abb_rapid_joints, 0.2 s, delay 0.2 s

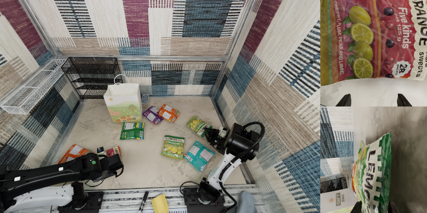R joints -37 111 33 42 -56 57, 367 -411 35, 85 38 -35, -32 -15 -94, 29. L joints -64 63 34 -59 -20 -82, 120 194 61, 31 13 -94, 33 -95 -2, 53. Camera -109 -69 807, 68 -3 -73, -4 -100 1
T_ROB_R: MoveAbsJ [-36.9,111.1,32.7,41.6,-56.0,57.2], vmax, fine, tool0;
T_ROB_R: g_MoveTo 29.5;
T_ROB_L: MoveAbsJ [-63.5,63.4,34.5,-59.4,-20.2,-82.1], vmax, fine, tool0;
T_ROB_L: g_MoveTo 52.8;

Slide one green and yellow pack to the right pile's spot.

T_ROB_R: MoveAbsJ [-42.1,106.6,30.9,33.8,-59.3,51.8], vmax, fine, tool0;
T_ROB_R: g_MoveTo 29.7;
T_ROB_L: MoveAbsJ [-61.5,67.6,28.2,-46.8,-19.9,-80.7], vmax, fine, tool0;
T_ROB_L: g_MoveTo 52.6;
